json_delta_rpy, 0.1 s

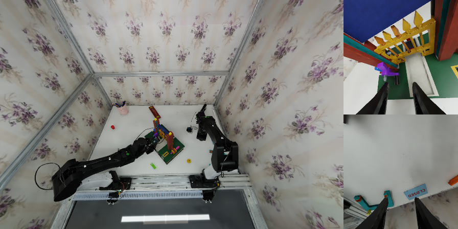R 290 -316 112, 9 -17 -98, 93 -34 14, 45. L 250 51 131, 68 -50 -54, -73 -51 -45, 41. Camera -128 -71 883, 65 -1 -76, -2 -100 0

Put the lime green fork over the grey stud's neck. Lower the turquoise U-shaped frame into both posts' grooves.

{"right": {"position": {"x": -6.1, "y": -7.5, "z": -2.4}, "rotation": {"roll": -0.9, "pitch": 0.7, "yaw": 0.5}, "grip": 0.55}, "left": {"position": {"x": -4.4, "y": 1.0, "z": -0.6}, "rotation": {"roll": 1.7, "pitch": 0.5, "yaw": -0.9}}}
